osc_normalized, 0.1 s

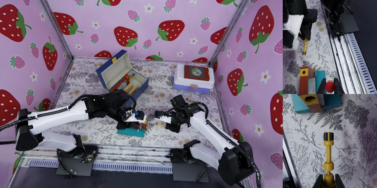R 143 -184 92, 7 34 -94, 97 -25 -2, 18. L 86 -19 215, -15 -72 -68, -98 21 0, 11. Camera -194 -42 911, 56 1 -83, 4 -100 1

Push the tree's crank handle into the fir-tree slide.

[-0.005, 0.026, -0.011, 0.002, -0.001, 0.033, 1.00, 0.000, 0.000, 0.000, 0.000, 0.000, 0.000, 1.00]
